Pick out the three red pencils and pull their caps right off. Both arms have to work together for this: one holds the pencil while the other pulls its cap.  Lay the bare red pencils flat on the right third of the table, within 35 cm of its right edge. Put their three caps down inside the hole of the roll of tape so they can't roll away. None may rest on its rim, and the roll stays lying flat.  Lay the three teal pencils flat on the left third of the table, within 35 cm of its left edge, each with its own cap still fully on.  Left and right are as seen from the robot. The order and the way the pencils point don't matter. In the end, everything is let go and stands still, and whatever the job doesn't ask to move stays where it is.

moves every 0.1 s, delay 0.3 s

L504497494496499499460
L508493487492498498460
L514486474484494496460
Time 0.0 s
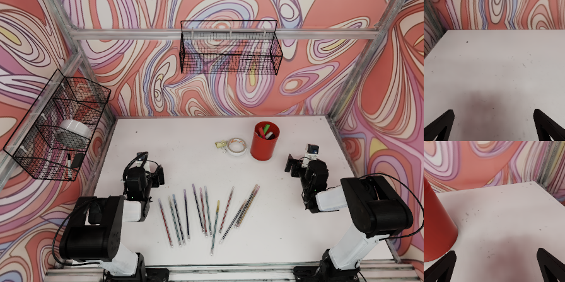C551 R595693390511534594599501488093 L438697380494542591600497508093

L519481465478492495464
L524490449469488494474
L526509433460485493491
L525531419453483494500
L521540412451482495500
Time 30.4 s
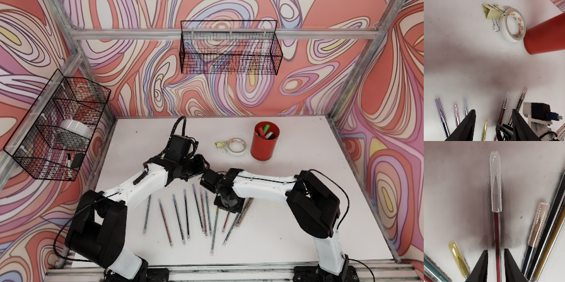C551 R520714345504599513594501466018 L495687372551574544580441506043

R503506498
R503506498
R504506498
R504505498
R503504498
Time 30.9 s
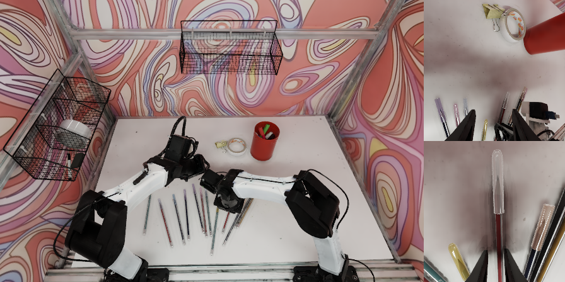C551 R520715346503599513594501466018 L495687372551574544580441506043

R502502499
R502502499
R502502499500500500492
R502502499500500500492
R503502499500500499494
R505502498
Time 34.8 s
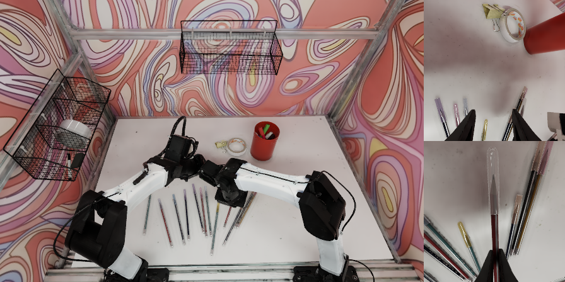C551 R522701344507599511594497467006 L495687372551574544580441506043

R501502500
R501503500
R501503500
R501503500
R501503500
R501503500
R501503500
R501503500
R501503499
R500503499
R500502500
hold
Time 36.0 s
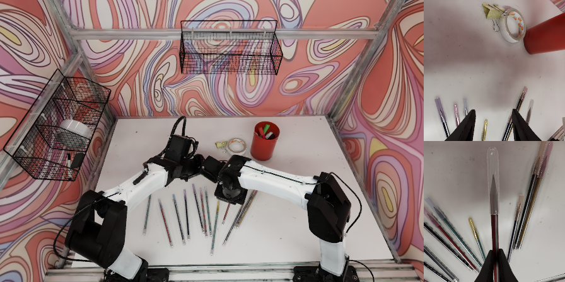C551 R521696345503599513594502466006 L495687372551574544580441506043

hold
R498500502501499503496
R497500504501497506496
R495498508502494512496
R491492513504492518496
R488487518506490525496
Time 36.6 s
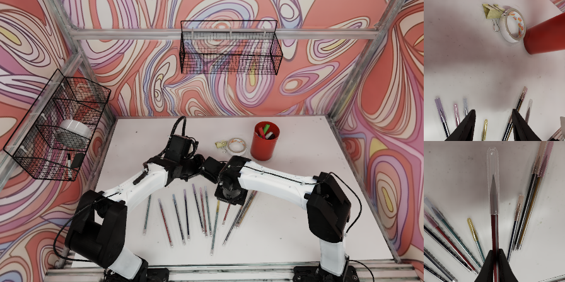C551 R521697345503599513594501467006 L495687372551574544580441506043

R483485521507488530496
R479486522507486533496 L504498501500500498500
R475486524508485534496 L508497501500500496500
R473485524508484534496 L516496503500500492500
R471482523509484534496 L523495504500500488500
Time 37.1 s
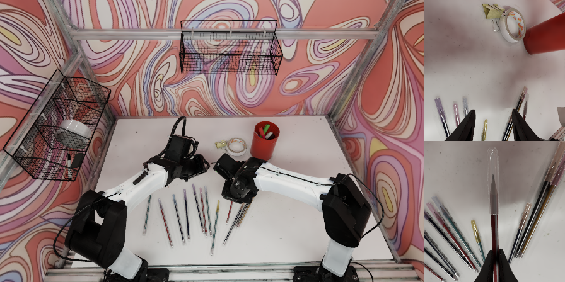C551 R522698348483598514594520474006 L495687372551574544580441506043

R472479521510485532496 L530499507499500486500
R474477519510486531496 L534506509498500486500
R476476516509487527496 L533514512498500489500
R478476514509489523496 L530518514497500492500
R480477511508491519496 L525517515498499494500
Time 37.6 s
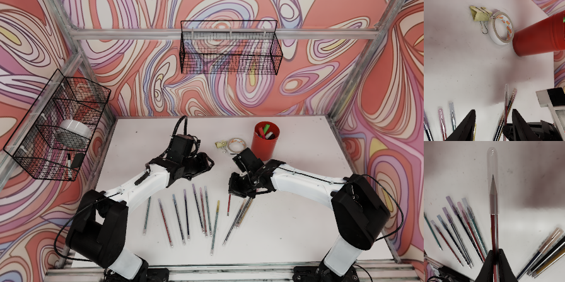C551 R520699354451586514585550485006 L501685373557568546575434505043

R483481509507492515496 L521514516499499495500
R487484507506494512496 L519507516501499496500
R490486506505495509496 L517503516502500496500
R492489504504496507496 L515501514502500497500
R493489504504497506496 L512503512
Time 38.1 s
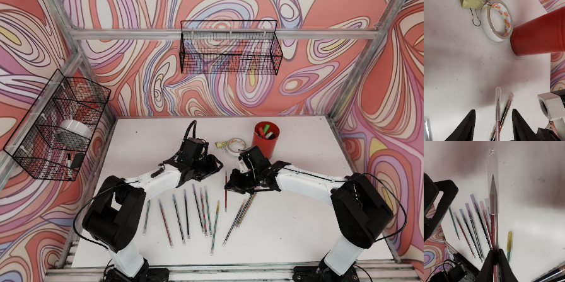C551 R516696358435575513575566494006 L509693376561566543571430507043

R494490504504497505496 L510503510
R495491504504498504496 L509503509
R497493503503499503496 L507502509
R498495501 L506502508
R499497500 L506502507
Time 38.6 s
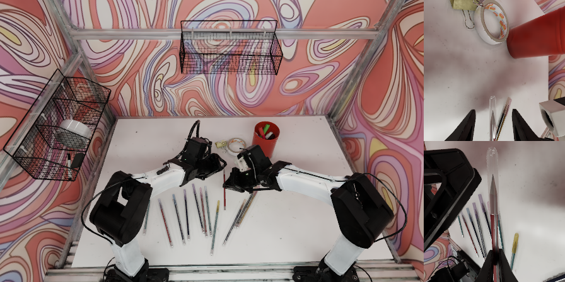C551 R514694358431571513572570498006 L513694378562565544570429506043

R500498500 L506502507
R500497500 L505502506
L505502506
L504502505
L503501503
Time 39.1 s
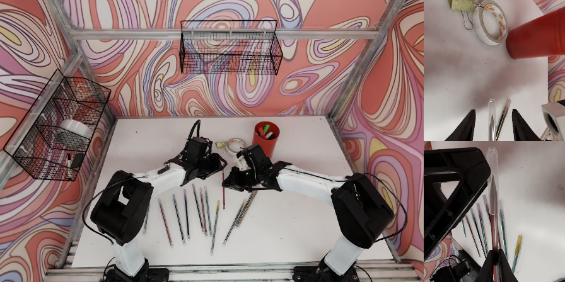C551 R513693359429569514570571500006 L513694379563564544570428505043

L502500502
hold
hold
hold
hold
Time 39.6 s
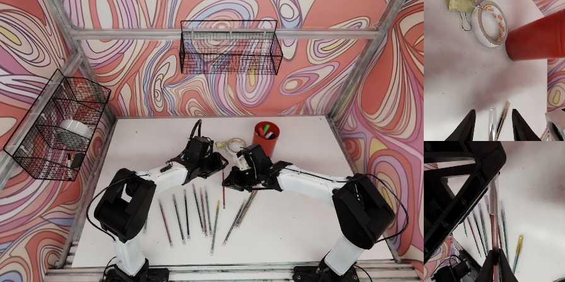C551 R513693359429569514570572501006 L515694380563564544569428506043

hold
L499501499500500500460
L498502499500500500460
L498502500500500500478
L499501499500500499492
L499501499499500499492
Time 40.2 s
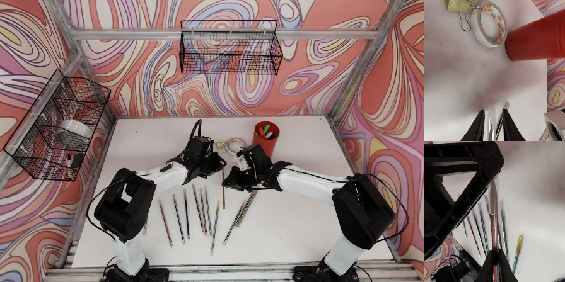C551 R513692359429569514570572500006 L514694381563564544569428506016

L499501499499500499492
R500501496 L499501507
R500502492 L500501515
R501501488 L500500524
R499499485 L497498531
R498498485 L498496535502500502493
R499499486 L500497535503503505493
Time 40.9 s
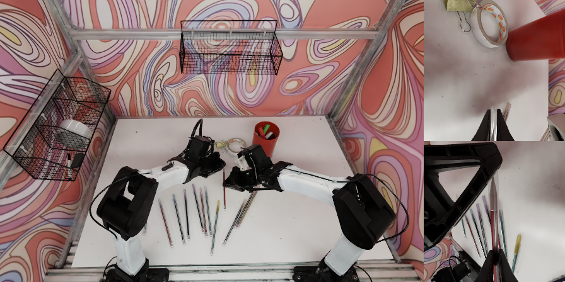C551 R514693358430570514570571499006 L515696383563564543569428506008

R512501488501500496496 L509499537508509515493
R524500491502500492496 L514503537513513525493
R546501493502500486496 L518506537517517534493
R564506493501499480496 L519509534520519540493
R580512493500499474496 L518514530520519542493
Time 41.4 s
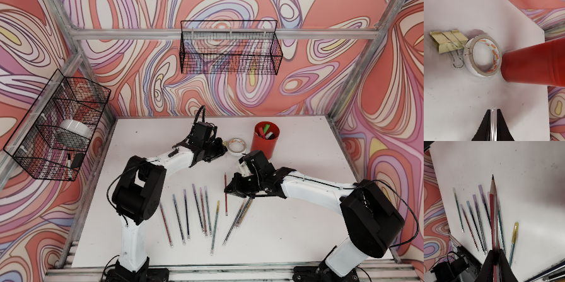C551 R516693352431571513571570498006 L518692400562563547572430499008

R586516489499497471496 L513518529519518543493
R589518484497496469496 L505529526515515539493
R591518482497495468496 L501537523512512535493
R591517481496495468496 L494542512506508527492
R591515480496494468496 L491541505503505520492
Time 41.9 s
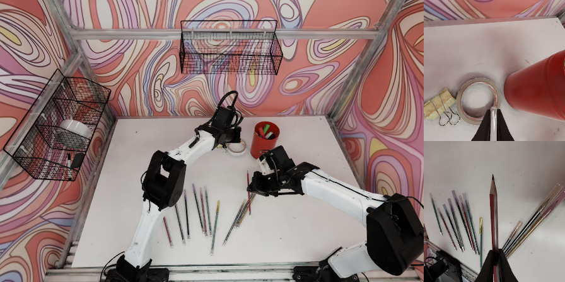C551 R543692352451585518586550497006 L533690419545569557589471464008

R588516481496494468496 L490530500500503513492
R586517481495494469496 L493519500501502508493
R565529484495493475496 L495513499500501506492
R546539487496493482496 L496512499500501505493
R524542491497494489496 L496512498499501504492
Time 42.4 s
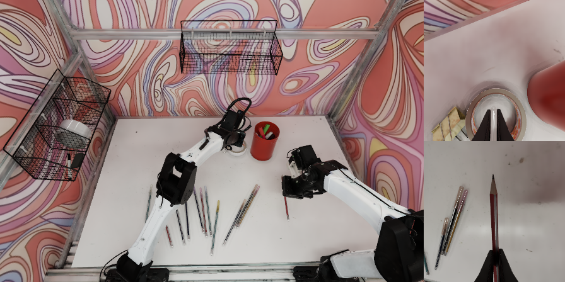C551 R573696350480596517598521496006 L532701423535574558590491457008

R512539499499495493496 L496512498499501504493
R506530505501497496496 L496512497499500504492
R504523507502498498496 L496512497499500503492
R503517505 L497511497499500503492
R503514504 L498508498
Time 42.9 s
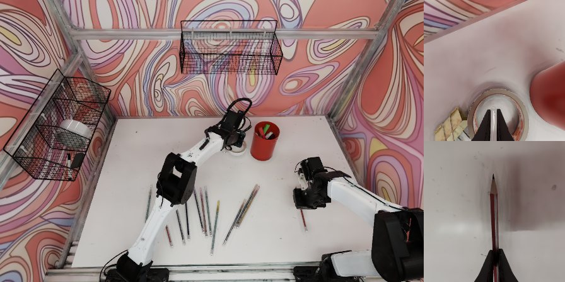C551 R586710344496599511600504499006 L532701423534573559590493456008

R503511501 L499503499
R503508500 L500500500
R503506498498499498514
R503506497497499498514
R503506496497499498511
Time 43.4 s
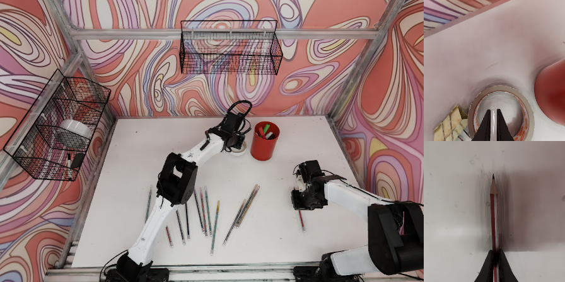C551 R587714346496599515600504500006 L531704423532575558590496456008

R503506496497499498500
R503504497
R502503498
R501502498
R501501498
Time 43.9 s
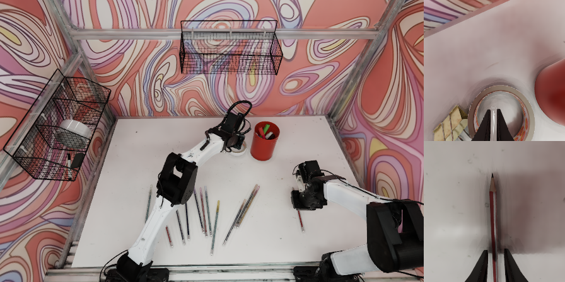C551 R587715346497599514600503501018 L531704423532575558590496456008

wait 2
R500493499 L501505502498500500493
R500485499 L501512504497500501492
R495469499 L501517504
R490453503 L499521502497500501493
R476450505 L498519500
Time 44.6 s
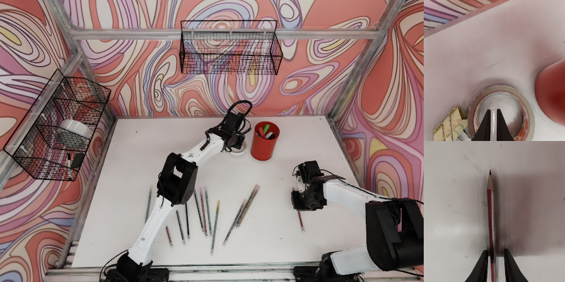C551 R587716345498599512600502501018 L532704423532575558590496456008

R463456500 L498514500
R459472493 L499509501
R463481492497504500500 L500507501
R473487495498505500500 L500506501
R479491497498505500500 L500505501
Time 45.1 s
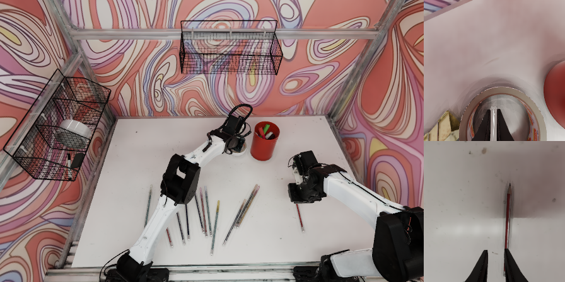C551 R580702347497599515600502505018 L532711424531577556590496456008

R486491499499505500500 L499506500
R489492501500504500500 L499506500
R492492502501503500500 L499506500
R495493502 L499506499
R496494502 L499506499499500500514
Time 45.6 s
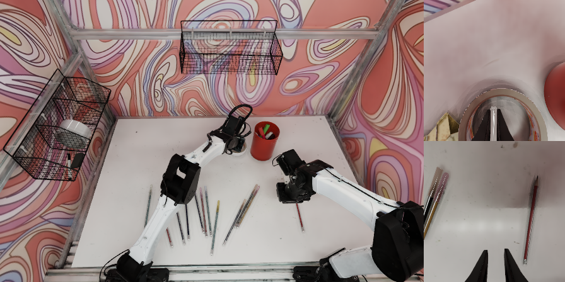C551 R570699345498599512600502503018 L532711424531576557590496456008

R496494502 L499504499499501500511
R496494502 L500491500501500499508
R496494502 L501480500503500498500
R496494502 L500460501506500496500
R498496501 L501437502510500494500
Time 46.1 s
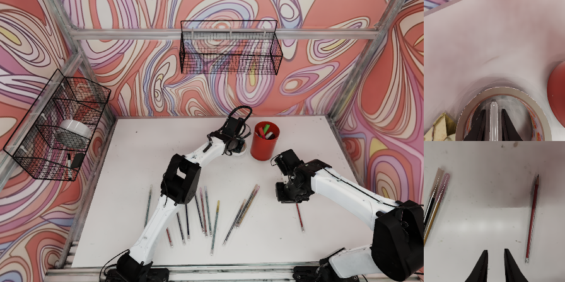C551 R569699345498599512600501502018 L532713424531577556590496456019

R499498500 L496416491511498493500
L494398484513496492500
L486412464508491493500
L480434449503486495500
L475466434495483498500
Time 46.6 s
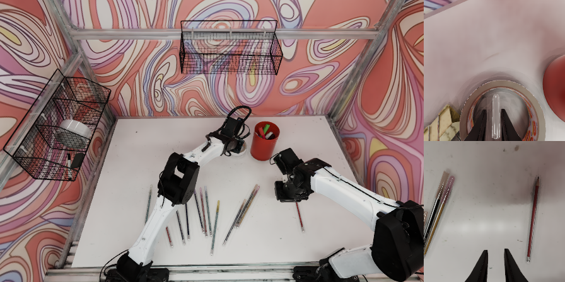C551 R568697346498599513600502501018 L530709421531576557590496456018

L471485430491480500500
L467493430489479501500
L463493429488477501500
L462489429489477501500
L461489427489476501500
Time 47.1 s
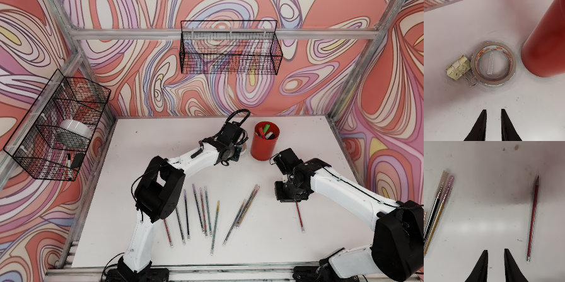C551 R568697346498599513600501501018 L523696397524579556595494468018

L460492425488477502500
L459495424487477503500
L460499428488478504500
L461502431488478504500
L466511446491482504500
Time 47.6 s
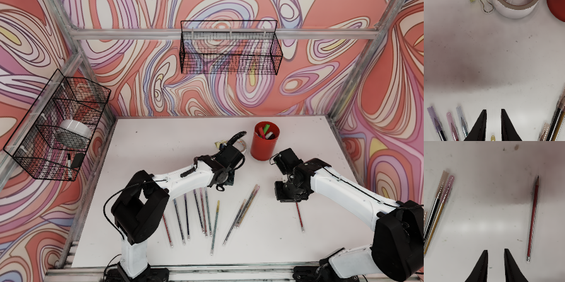C551 R568697346498599513600501501018 L511699367510589545599493491018

L471518460494485503500
L479519478497489502500
L487516490500492501500
L496506499502494499500
L498504501503496499500
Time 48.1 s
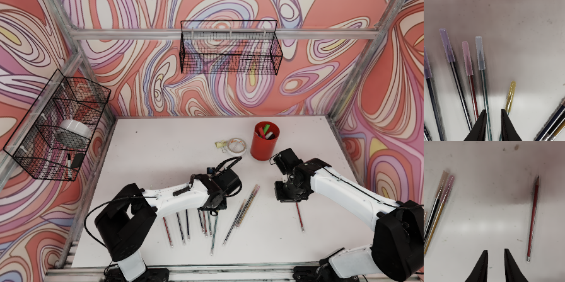C551 R568697346498599513600501501018 L500707344498595532600499510018

L497501500502497501500
L495500498
L494498498501498503500
L493497499501498503500
L493497499500499503500
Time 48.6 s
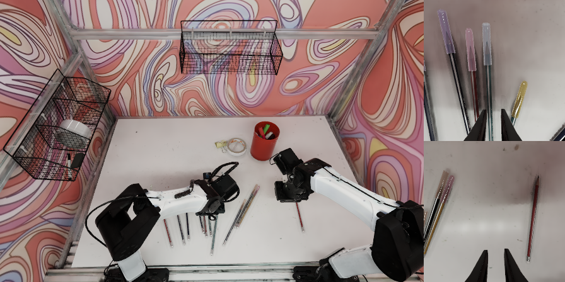C551 R568697346498599513600501501018 L499711343499595532599496514018

L492497498500499503500
L493497499501499503500
L494497499
L495497499
L497498499
L499498499
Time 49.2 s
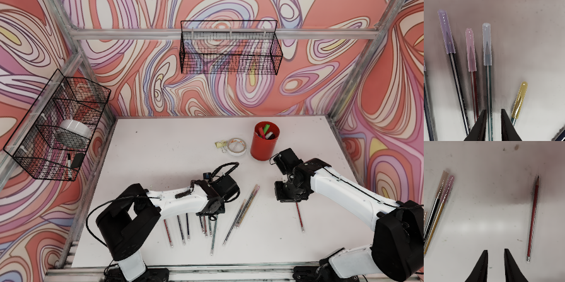C551 R568697346498599513600501501018 L499711343498594533599497515018

L500498499
L501498500
L501497500
L501497501
L501498501
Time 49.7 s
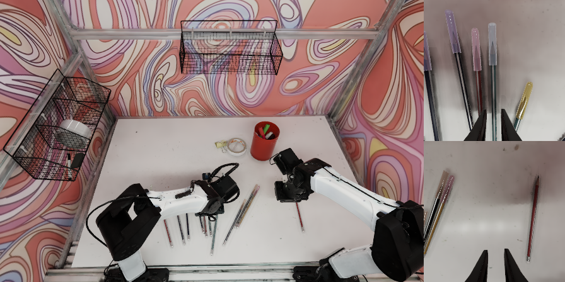C551 R568697346498599513600501501018 L498711342496594533599499515018

hold
hold
hold
L501506501
L501512501499499500500
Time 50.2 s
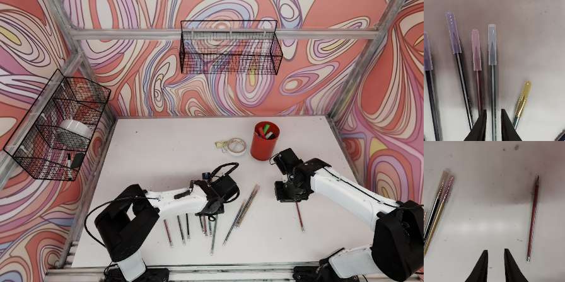C551 R568697346498599513600501501018 L498710343497594533599498515018

L501516501
L501519501
L501520500
L500519499
L501515499
L501511500
L502510501
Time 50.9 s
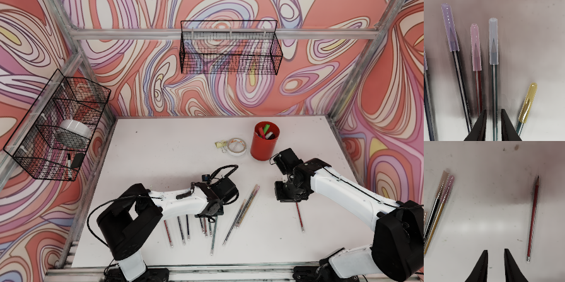C551 R568697346498599513600501501018 L498713342496594533599499516018

L501509500
L501509500
L500509500
L500508500
L501504499
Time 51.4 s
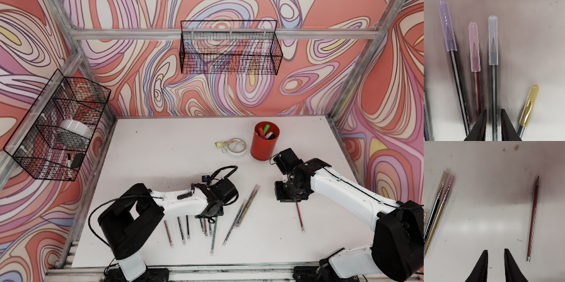C551 R568697346498599513600502501018 L498715342497594533599498516018

L501502499
L501502500
L501502500500500499491
L501501500500500499491
L500501499500500500495
hold
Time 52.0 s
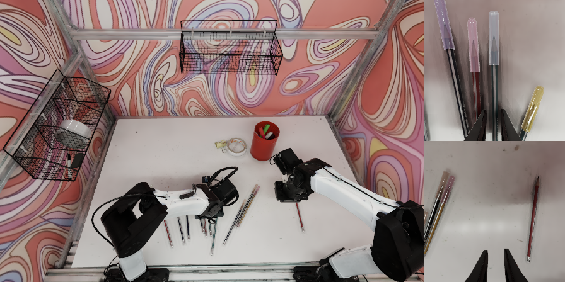C551 R568697346498599513600502501018 L498716342496594533599499516016

hold
hold
L499500499499500500492
L499500499499500500492
hold
hold
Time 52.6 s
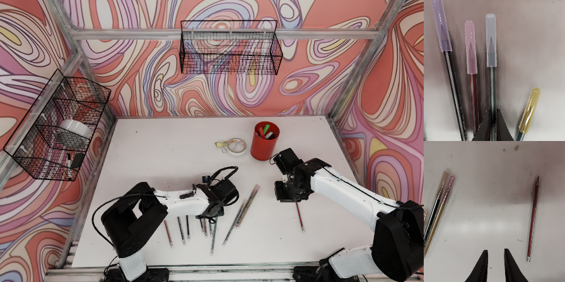C551 R568697346498599513600502501018 L498716343497594534599498516007

L501497498
L501494498
L501486499
L500477499
R491500500 L496460500
R481500500 L493444502
R462501499500498500500 L471444505503502497496
R449504499498499499500 L448454506503503498496
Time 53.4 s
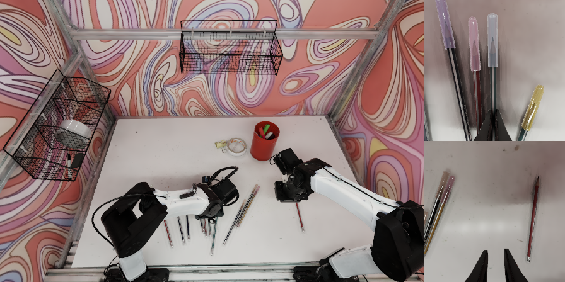C551 R568697346498599513600502501018 L497715341494595531599501516005

R436507497497499498500 L427474503501505501496
R429508497498500498500 L421488500499507503496
R428508496498502498500 L424494500499510502496
R429509496497503497500 L428494503500512501496
R430510496497503496500 L431492504502514500496
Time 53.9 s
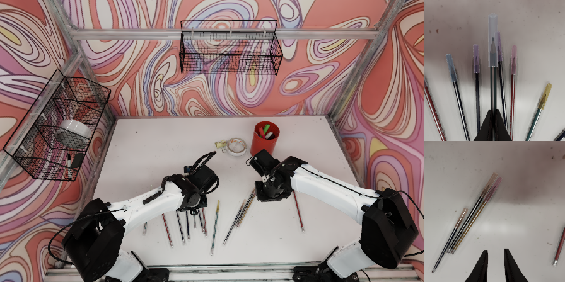C551 R547695346495599515599503510018 L480700344497594533598496520005

R430512495497502495500 L432492505502515500496
R436514494497502494500 L436495506503516500496
R442516494497502494500 L439498507504517500496
R460527494497502493500 L459512507504517500496
R476538494497502492500 L477524509505516500496
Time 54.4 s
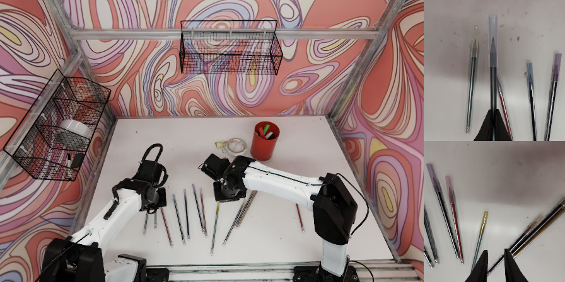C551 R511695346491598515599506515018 L446701343496596529598498520005

R494543495496503492500 L495530510505515500496
R502542498497503492500 L499526513507510500496
R506533499498503494500 L498514518509507501496
R506527500499502496500 L497507520510504502496
R507524499499502495500 L497504517509503502496
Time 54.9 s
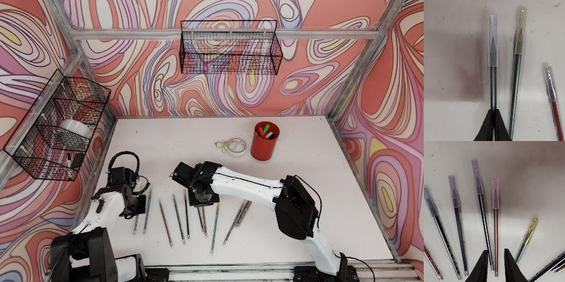C551 R493702345493599514599505516018 L432711340501597524599497510005

R508522499499501495500 L498504512506502501496
R508519499499501495500 L499502508504502501496
R508519498498501495500 L499500505503502500496
R509519498498501494500 L500499502502502500514
R510520498498501494500 L500499502501502500514
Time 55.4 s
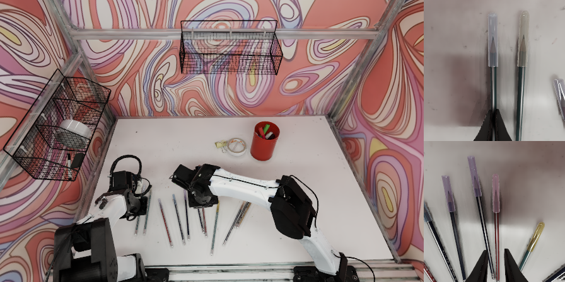C551 R493705345492599514599505515018 L432716344500595530600497507005

R510518498498501494500 L500498502501502500511
R508513498499501496500 L499497503
R504505500 L499497503
L499497503
R499498501 L499497503
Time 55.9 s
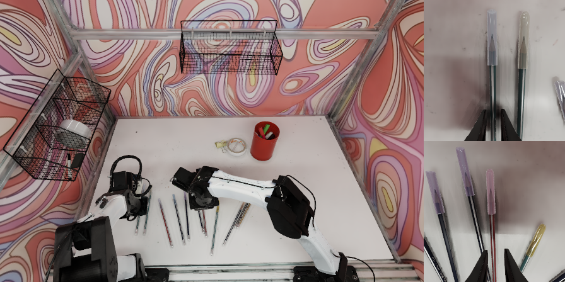C551 R494710345496599513599502515018 L432716344501595531600497507018

R499497501 L500497503
R499497501 L500497503
R499498501 L500497503
R499498501 L500497503
R499498501 L499497503
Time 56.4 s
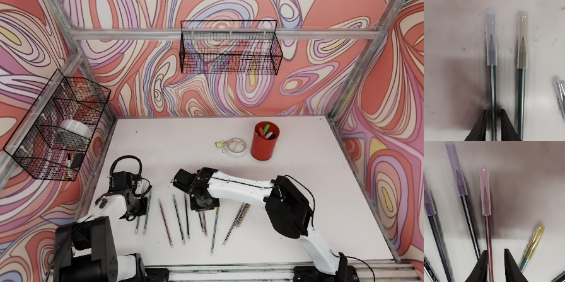C551 R495711345498599513599500514018 L432716344501595531600497505018

R499498500 L499498503
R499498500 L500497503
R499498500 L499498503
R499498500 L499498503
R499498500 L500498502
R499498500
R499498500
R499498500
R499498500
R499498500
R499498500
R499498500
R499498500
R500498500
hold
R497503500
R494507500
R494509500
R495513499
R497514498
R499515498
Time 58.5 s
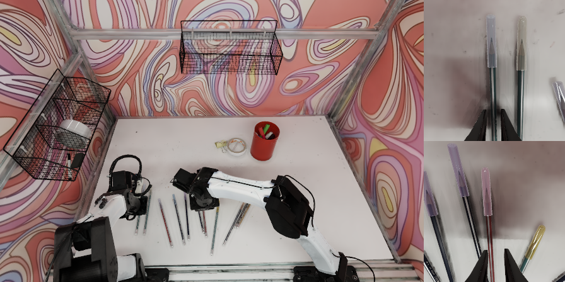C551 R495710345497599513599501514018 L432716345501595532600497505018

R501515497
R501515497498500497500
R501515497498500497500
R502515497498500497500
R502512497
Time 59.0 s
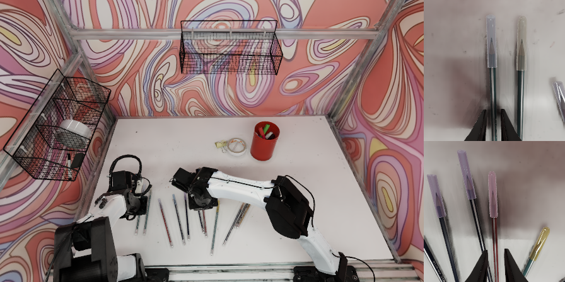C551 R493710346495599514599503514018 L432716345501595532600497505018

R501506498
R500502499
hold
hold
hold
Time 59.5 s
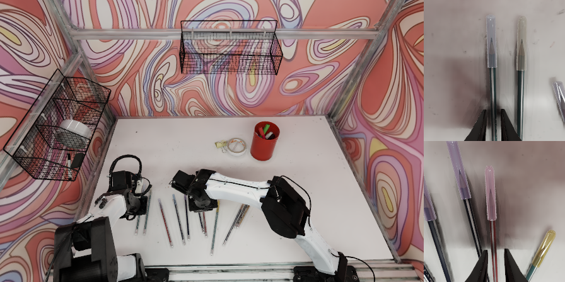C551 R494714345498599513599501514018 L432716345501595532600497505018

R500501500
R500503500
R499504500
R499505500
R500507500
R500507499
R501508499
R503507498
R503506498
R503505498
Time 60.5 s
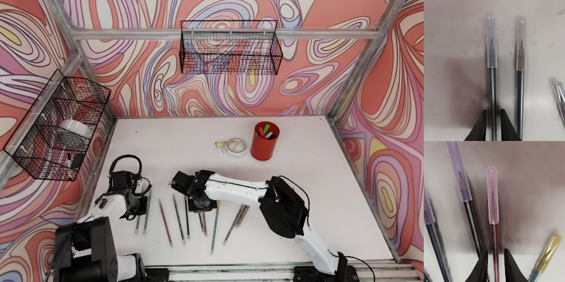C551 R493715345497599513599501514018 L432716345501595532600497505018

R502504498
R502504498
R502503498
R502503498
R502503498
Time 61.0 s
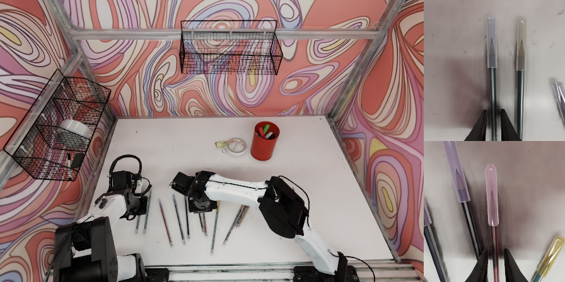C551 R493716345497599513599501514018 L432716345501595532600497505018

R502502498500500499492
R502502498500500499492
R503502498499500499494
R504501499
R505501499
R505501499
R505501499499500499493
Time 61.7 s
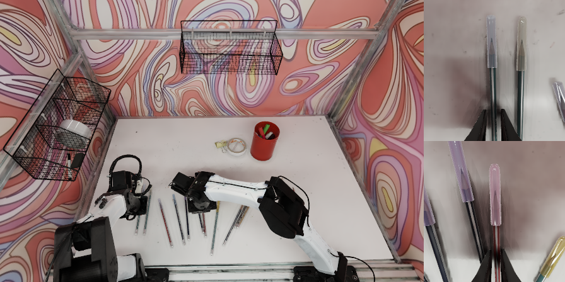C551 R492716345496599514599502514009 L432716345501595532600497505018

R504501500499500499493
R505501500
R505500500
R505498499 L500494500
R505495499 L500487500
